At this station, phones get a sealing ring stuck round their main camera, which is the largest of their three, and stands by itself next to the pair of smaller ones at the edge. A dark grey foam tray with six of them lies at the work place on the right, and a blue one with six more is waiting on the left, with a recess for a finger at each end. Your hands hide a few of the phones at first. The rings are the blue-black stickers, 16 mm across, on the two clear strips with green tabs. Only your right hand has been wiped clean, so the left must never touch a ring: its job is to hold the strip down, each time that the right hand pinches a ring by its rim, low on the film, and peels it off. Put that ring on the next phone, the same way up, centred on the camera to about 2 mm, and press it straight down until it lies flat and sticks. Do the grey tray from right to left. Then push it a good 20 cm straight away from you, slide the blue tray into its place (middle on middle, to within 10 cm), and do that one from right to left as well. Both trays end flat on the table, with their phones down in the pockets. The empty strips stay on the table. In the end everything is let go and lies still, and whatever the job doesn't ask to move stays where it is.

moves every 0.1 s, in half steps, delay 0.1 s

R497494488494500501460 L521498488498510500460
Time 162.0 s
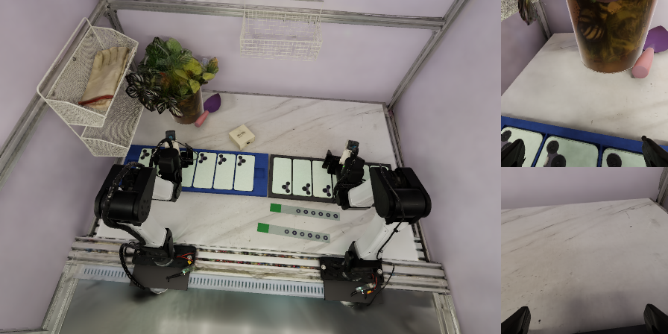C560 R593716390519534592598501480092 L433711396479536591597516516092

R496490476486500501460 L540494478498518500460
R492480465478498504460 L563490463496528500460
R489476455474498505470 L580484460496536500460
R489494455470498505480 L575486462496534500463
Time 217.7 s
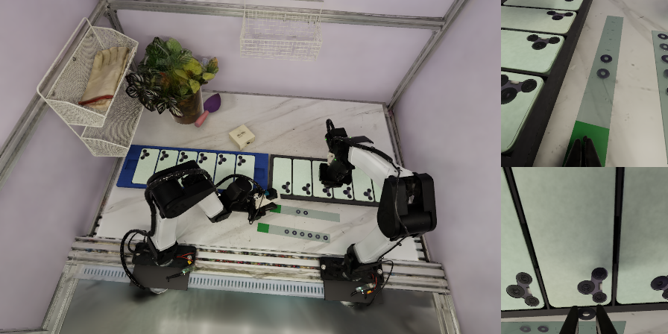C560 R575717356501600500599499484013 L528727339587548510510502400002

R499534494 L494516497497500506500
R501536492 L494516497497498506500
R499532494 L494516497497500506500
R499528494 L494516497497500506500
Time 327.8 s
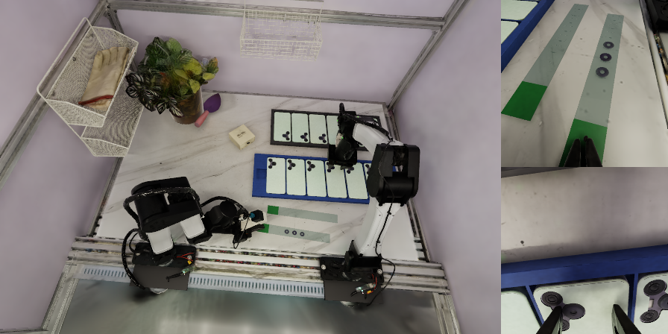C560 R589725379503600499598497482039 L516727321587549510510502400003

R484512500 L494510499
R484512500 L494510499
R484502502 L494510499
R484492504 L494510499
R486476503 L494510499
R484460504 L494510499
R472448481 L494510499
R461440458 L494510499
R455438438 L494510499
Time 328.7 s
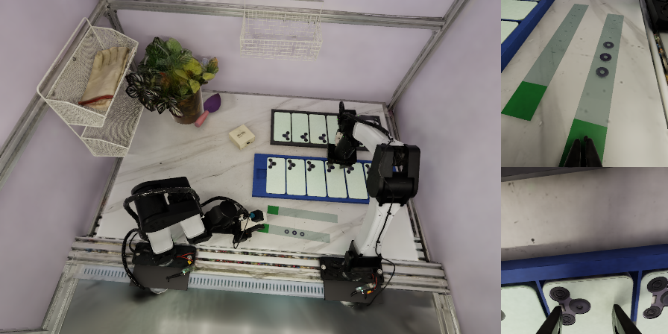C560 R586723378501600499599499483039 L516727321587549510510502400003

R454444424 L494510499
R456460420 L494510499
R453474416 L494510499
R464478441 L494510499
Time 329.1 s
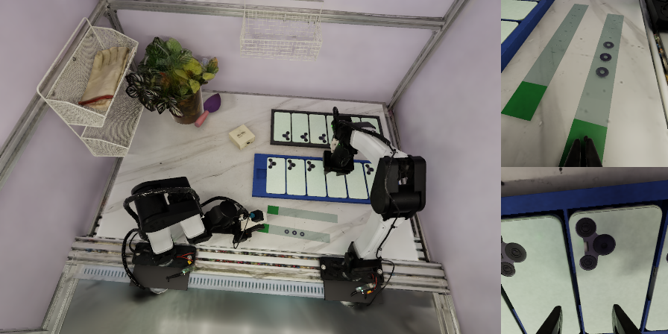C560 R579718365501600497599499485039 L516727321587549510510502400003

R465478449506504499481 L494510499
R464478445506506499481 L494510499
R457480430506506499490 L494510499
R466478447506504499500 L494510499
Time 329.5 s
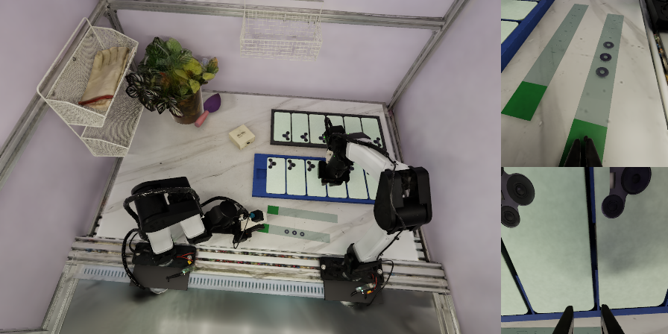C560 R572718354501600497599499486021 L516727321587549510510502400003

R467480449506506499500 L494510499
R464482445506506499500 L494510499
R456484428504506498500 L494510499
R468482445506506499500 L494510499
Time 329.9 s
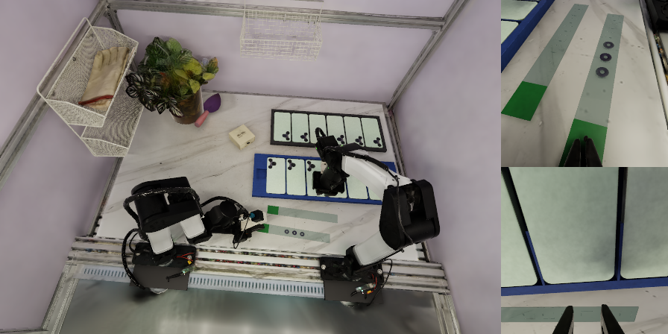C560 R566717345501600498599499487021 L516727321587549510510502400003

R470482447506508499500 L494510499
R470486439504508498500 L494510499
R460486426502508498500 L494510499
R470486443502508498500 L494510499
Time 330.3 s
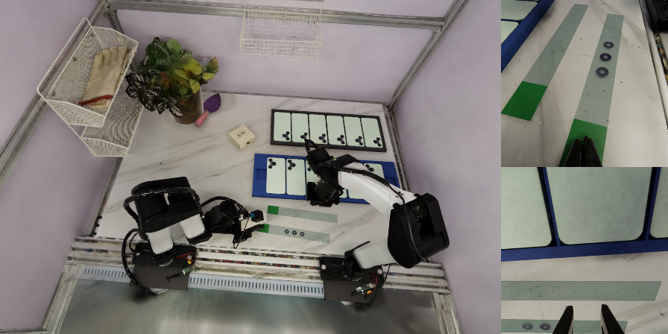C560 R559717335500600499599500488021 L516727321587549510510502400003

R474488442502510498500 L494510499
R473492434502510498500 L494510499
R468494425502508498500 L494510499
R478490440502510498500 L494510499
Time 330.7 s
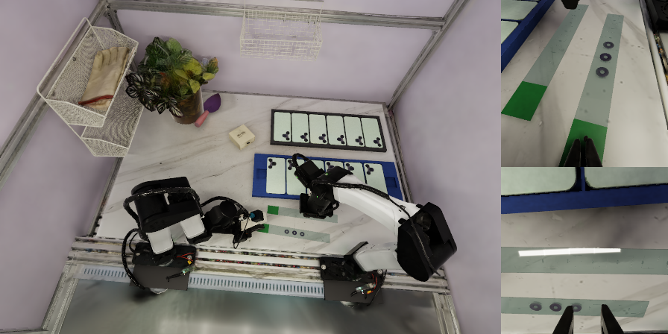C560 R553717325500600499599500488021 L516727321587549510510502400003

R488504459502512498500 L494510499
R495516472502512498500 L494510499
R498524478502510498500 L494510499
R493518489504508500500 L494510499
